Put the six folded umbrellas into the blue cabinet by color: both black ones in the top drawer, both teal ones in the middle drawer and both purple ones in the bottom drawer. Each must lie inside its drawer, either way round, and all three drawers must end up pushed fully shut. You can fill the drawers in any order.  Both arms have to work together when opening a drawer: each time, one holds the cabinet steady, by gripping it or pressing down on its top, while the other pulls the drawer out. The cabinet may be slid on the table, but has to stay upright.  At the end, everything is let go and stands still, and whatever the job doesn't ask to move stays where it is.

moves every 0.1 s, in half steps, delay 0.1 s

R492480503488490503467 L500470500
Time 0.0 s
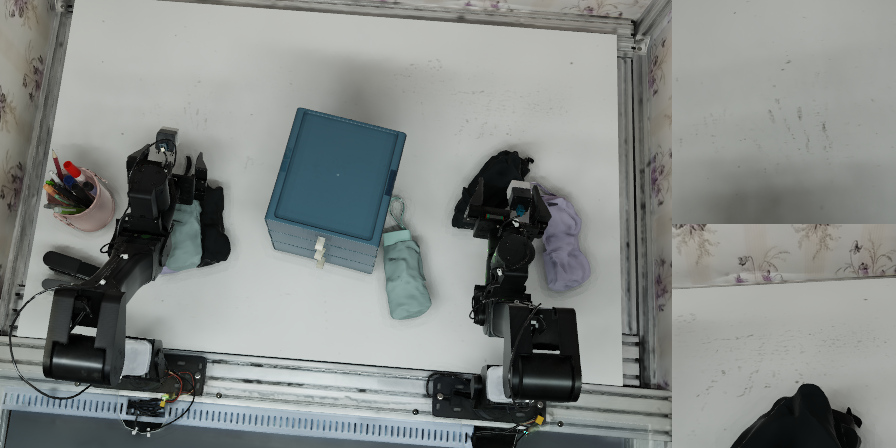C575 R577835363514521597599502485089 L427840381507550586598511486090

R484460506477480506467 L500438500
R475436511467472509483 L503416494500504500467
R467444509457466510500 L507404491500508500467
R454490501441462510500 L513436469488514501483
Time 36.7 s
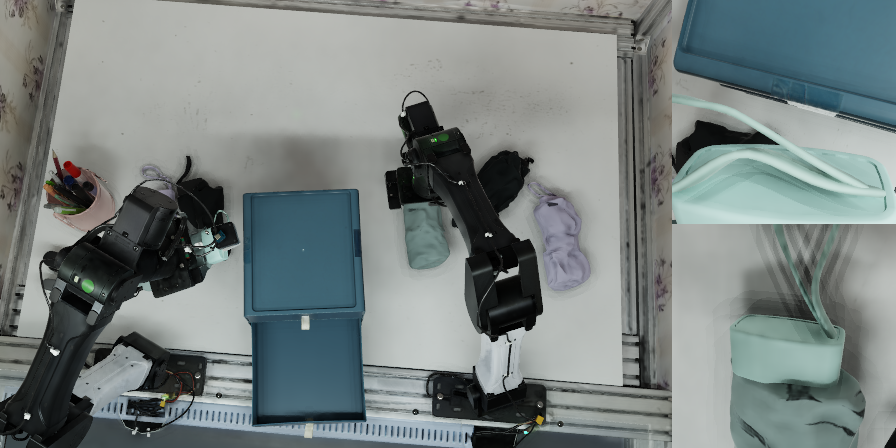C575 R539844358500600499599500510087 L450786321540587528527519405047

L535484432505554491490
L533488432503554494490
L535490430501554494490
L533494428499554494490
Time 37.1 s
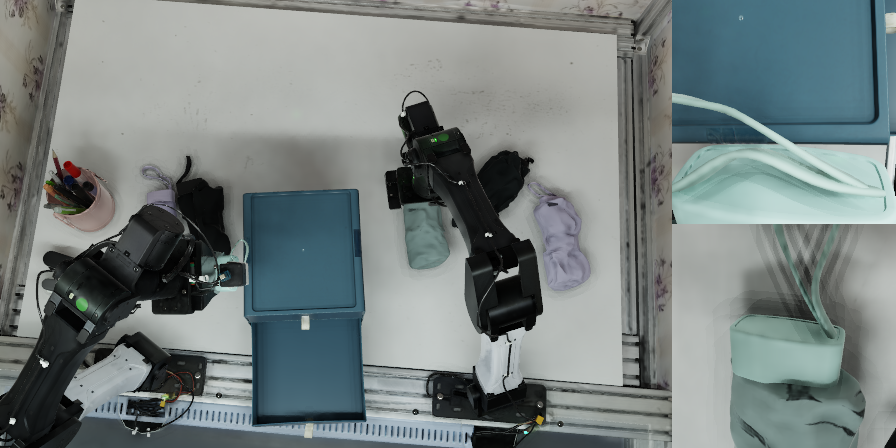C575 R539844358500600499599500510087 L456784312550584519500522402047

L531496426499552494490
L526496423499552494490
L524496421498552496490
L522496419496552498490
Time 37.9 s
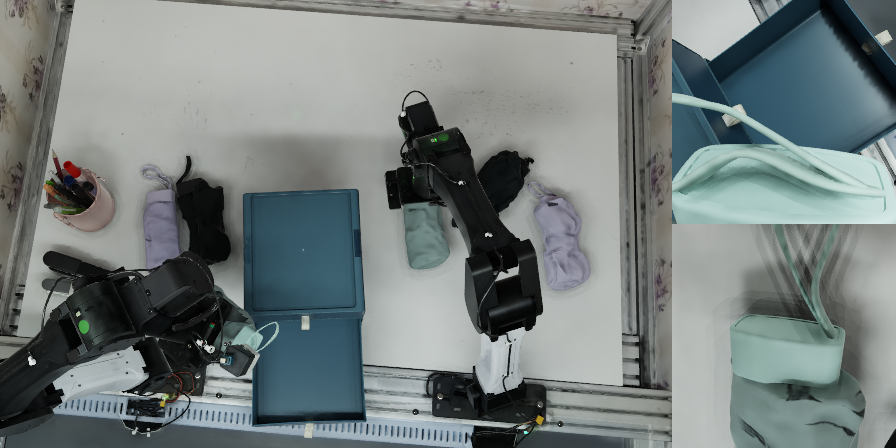C575 R539844358500600499599500510087 L465782288556582490448525418047

L525502427496550504490
L523510429497548506490
L523514431499548506490
L524522437499548506490
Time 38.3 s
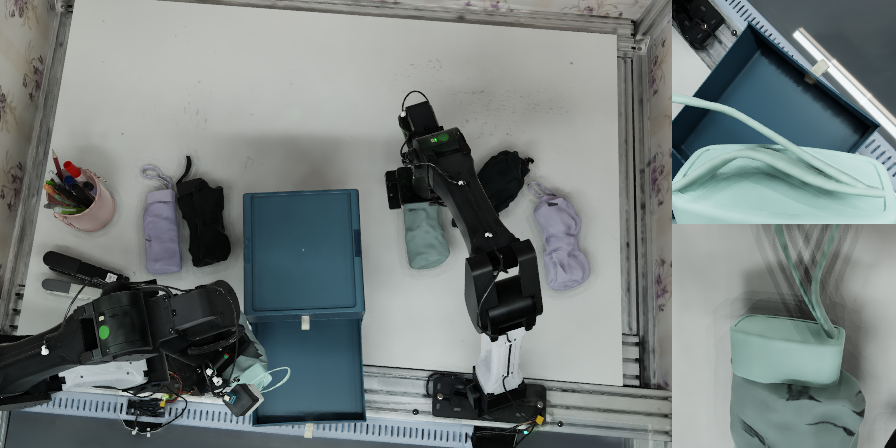C575 R539844358500600499599500510087 L470783275547584473425522438047

L526528443501550506490
L523540453503550508490
L522552460503552512490
L521564470504550516490
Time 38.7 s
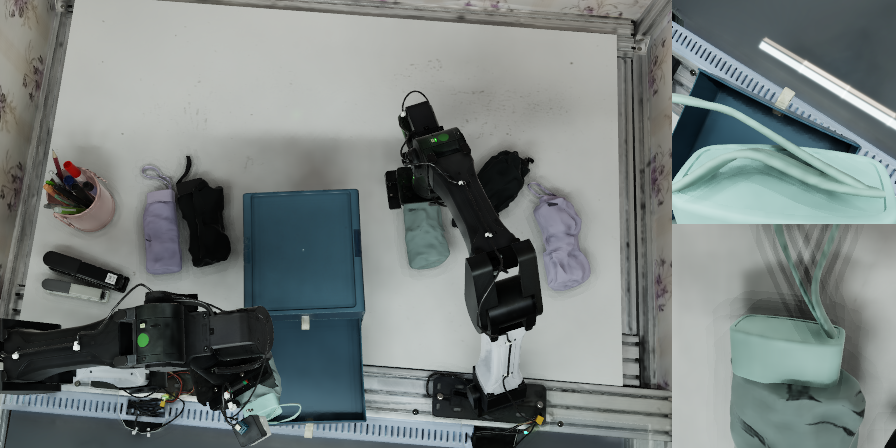C575 R539844358500600499599500510087 L473787269537586466412520456047

L518570476504552520490
L521574486504552524490
L523576494503552526490
L510584503498538524490
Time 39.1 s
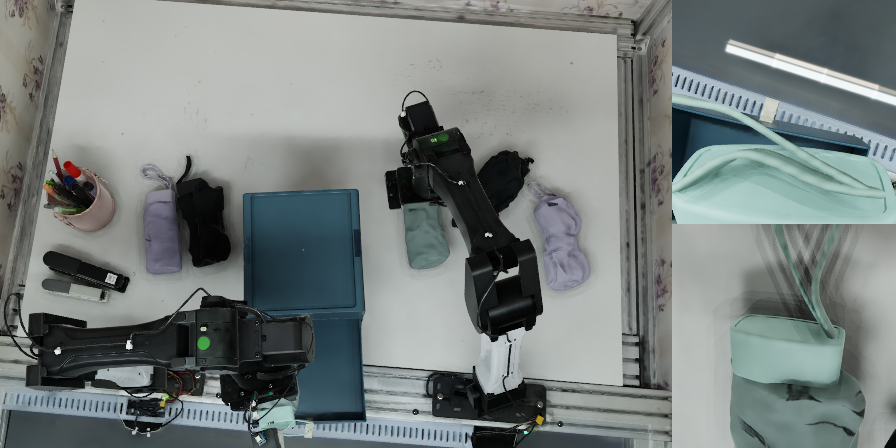C575 R539844358500600499599500510087 L479797267521590462403513479047

L493588509494526519490
L479590512489516515490
L479570508489510513490
L484566506489508511490
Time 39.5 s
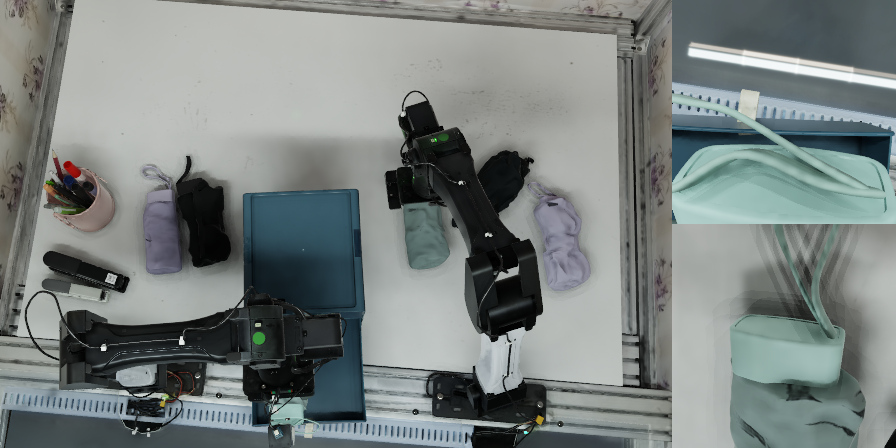C575 R539844358500600499599500510087 L481811269507592461400505492047

L486570505489508511490
L482566520495504513490
L483554534503502512490
L484536544509502509490
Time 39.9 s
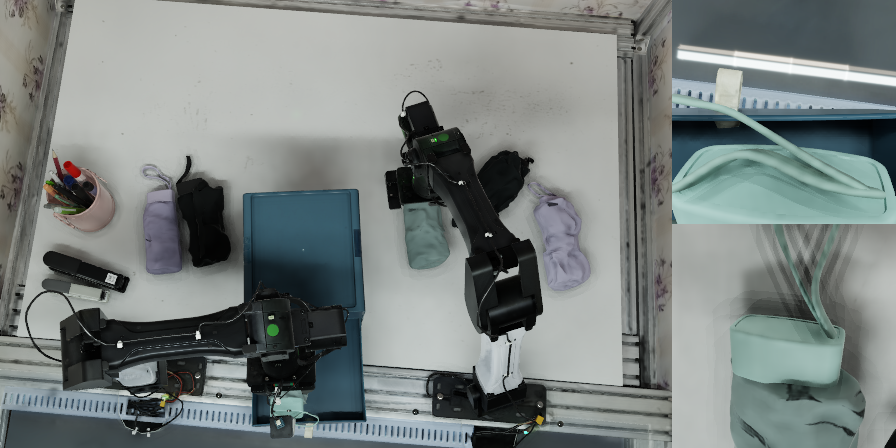C575 R539844358500600499599500510087 L481820272505591460400504495047

L479534550515502511490
L473544535526500515490
L470552519534500519490
L471544509528500517490
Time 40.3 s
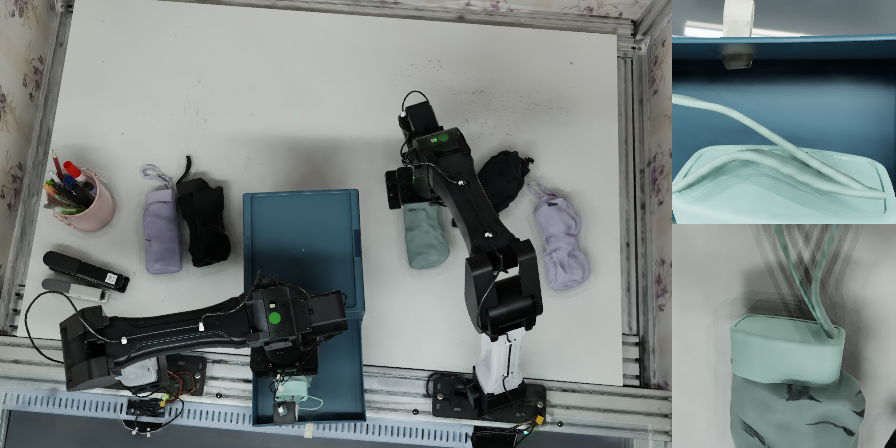C575 R539844358500600499599500510087 L482824279507594468400506496047

L472538505528496515490
L475534509527494513490
L473536507529494513490
L472526505521494512490
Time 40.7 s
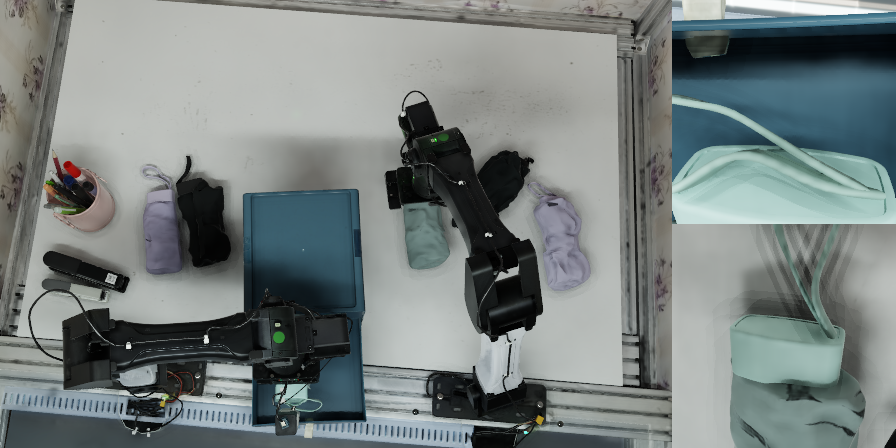C575 R539844358500600499599500510087 L482829278504598482400504499047

L473522509521492510490
L473522511521492510490
L471524507523494512490
L471526507525494511490
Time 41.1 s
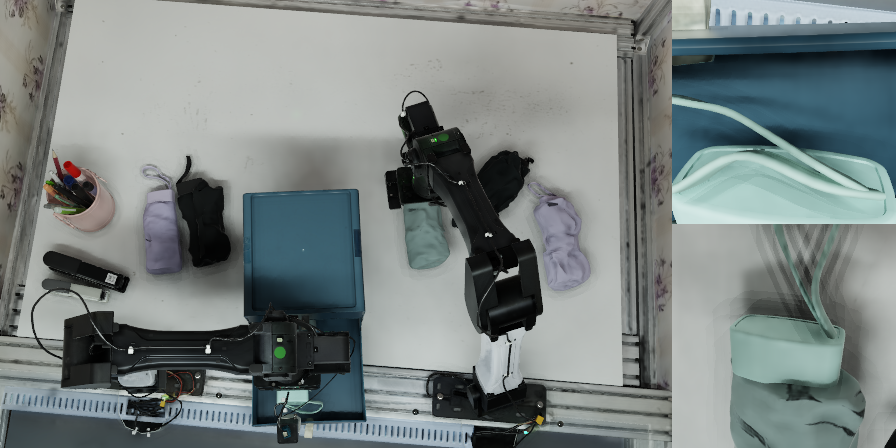C575 R539844358500600499599500510087 L482832278504599490400504498047

L471522509521494510490
L471518513517492510490
L471512515511492511490
L471508513509494511490
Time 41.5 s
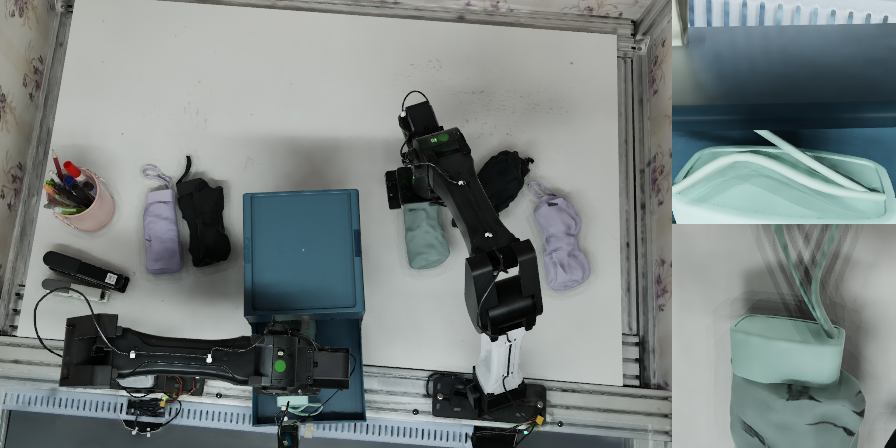C575 R539844358500600499599500510087 L482834278504600497400504498047

L471508509507496511490
L469508507505496512490
L470508505505498512490
L474504505503498510490
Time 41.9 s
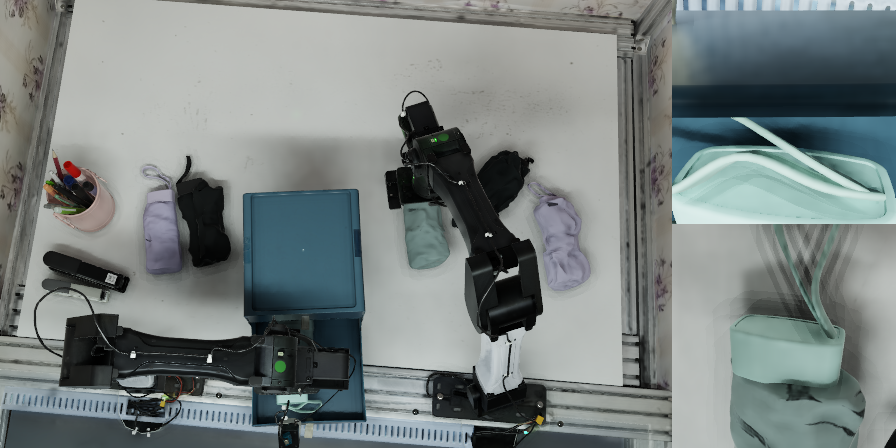C575 R539844358500600499599500510087 L481834279503600499400503496047

L484500502
L492498501
L494500501
hold
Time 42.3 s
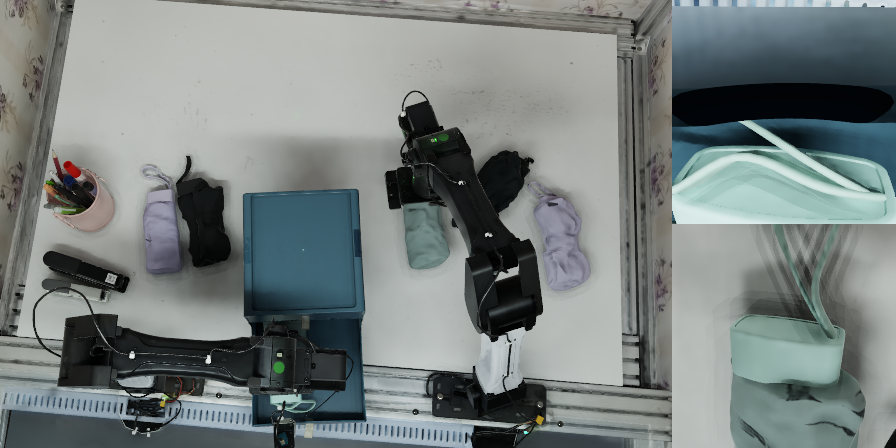C575 R539844358500600499599500510087 L479834279500600500400500495047

hold
hold
hold
hold
R502514498 L502500500500500498516
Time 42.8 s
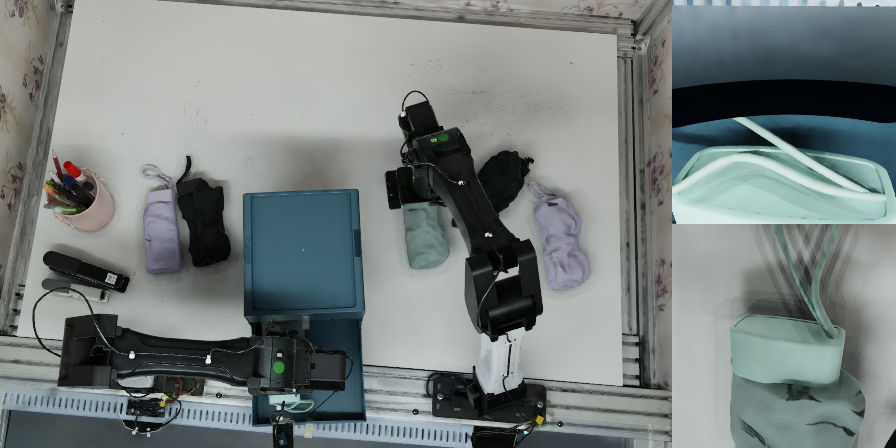C575 R539844358500600499599500510087 L478835279499600500400499495047

R504530498500496500500 L502500500500500498516
R504544498 L502500500500500498514
R504554496
R502554500 L504474496
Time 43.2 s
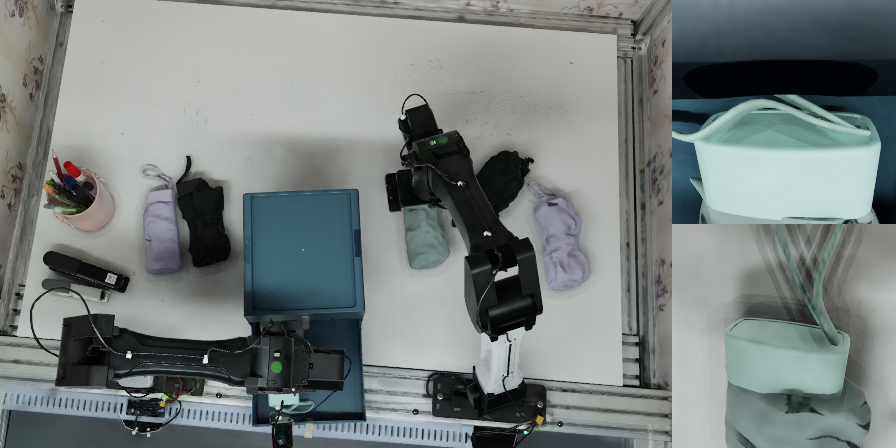C575 R540847357500600499599500511087 L478834279500600501400500495062

R502552504 L503444492
R501538506 L503444492
R500536504 L503432490
R502538504 L493428491
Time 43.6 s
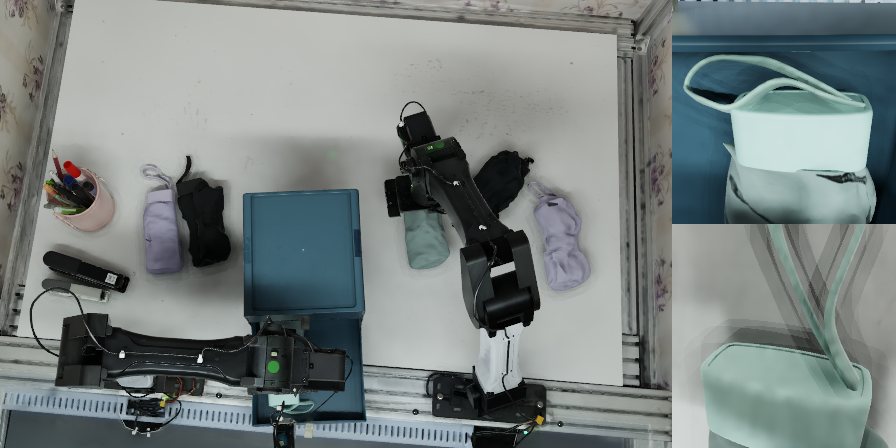C575 R540854357500600498599500511087 L480828279502600501400502495062

R502532500 L495438490
R502532500 L494436503498490498500
R502526500 L489438513496480496500
R502524498 L492438517495480494500
